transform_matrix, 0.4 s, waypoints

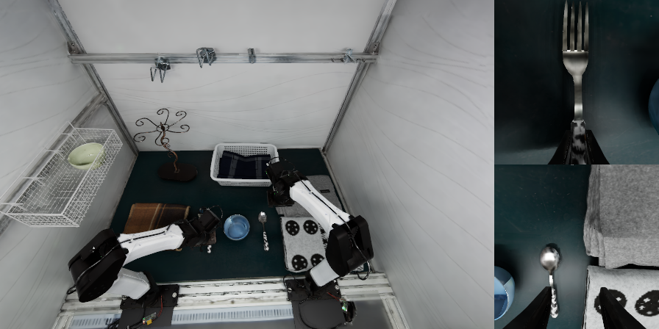R 306 -194 137, 26 -1 -97, 1 -100 1, 50. L 208 104 26, 33 -14 -93, 4 -99 16, 11. Camera -131 -36 899, 65 -4 -76, -4 -100 1
right matrix: 0.966 0.011 0.259 0.306 0.013 -1.000 -0.005 -0.194 0.259 0.009 -0.966 0.137; gripper: 0.050
left matrix: 0.944 0.036 0.327 0.208 0.087 -0.986 -0.141 0.104 0.317 0.161 -0.935 0.026; gripper: 0.011

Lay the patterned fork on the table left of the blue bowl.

right matrix: 0.965 0.011 0.261 0.306 0.013 -1.000 -0.005 -0.194 0.261 0.008 -0.965 0.137; gripper: 0.051
left matrix: 0.942 0.021 0.335 0.209 0.075 -0.986 -0.149 0.105 0.328 0.165 -0.930 0.018; gripper: 0.000
